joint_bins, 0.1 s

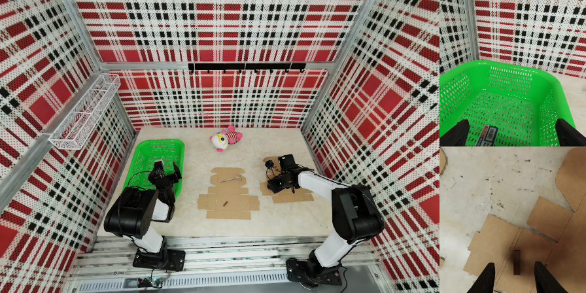R joints 16 100 58 -27 -7 -18, 358 -183 36, 31 22 -92, 56 -83 -1, 38. L joints -1 90 11 75 -22 -7, 359 358 132, 93 35 -8, 36 -93 9, 87. Camera -119 70 855, 66 3 -75, 7 -100 2

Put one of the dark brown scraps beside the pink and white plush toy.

128 131 127 129 128 128 108 128 128 128 128 128 128 255
